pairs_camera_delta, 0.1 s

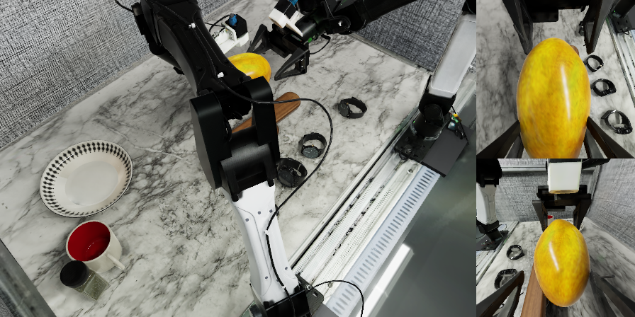R 58 -211 755, -75 64 -17, -64 -62 46, 92. L -31 -162 717, 46 17 87, 62 64 -45, 69. Camera 693, 0 -56 -83

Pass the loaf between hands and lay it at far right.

R: position x=-27 y=+6 z=-3 rotation rx=+1.0 ry=+0.6 rz=+2.6 | L: position x=+0 y=+0 z=+0 grip=-6
